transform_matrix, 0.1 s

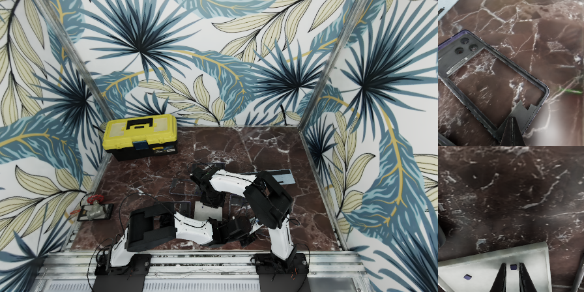R 229 -42 16, -2 -1 -100, -25 -97 1, 13. L 125 -221 18, 27 -74 -61, -94 -35 0, 0. Camera -110 -61 878, 62 -1 -78, -1 -100 0
right matrix: 0.969 -0.247 -0.019 0.229 -0.248 -0.969 -0.007 -0.042 -0.017 0.012 -1.000 0.016; gripper: 0.013
left matrix: 0.212 -0.938 0.273 0.125 -0.576 -0.345 -0.741 -0.221 0.790 0.000 -0.614 0.018; gripper: 0.000

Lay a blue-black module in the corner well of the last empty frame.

right matrix: 0.969 -0.247 -0.030 0.226 -0.248 -0.968 -0.033 -0.047 -0.021 0.039 -0.999 0.007; gripper: 0.003
left matrix: 0.214 -0.938 0.274 0.123 -0.591 -0.347 -0.728 -0.218 0.778 -0.006 -0.629 0.012
